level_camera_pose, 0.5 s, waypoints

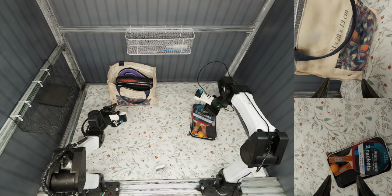R 316 699 472, -32 92 23, 58 0 82, 41. L -186 731 508, 39 24 89, 20 92 -34, 50. Camera 893, 0 78 63, 100 1 0
R579675368468592523558500582041 L454683377539524589520592466050

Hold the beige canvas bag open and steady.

R578671366463589528561501580040 L464676377555534576475594476050
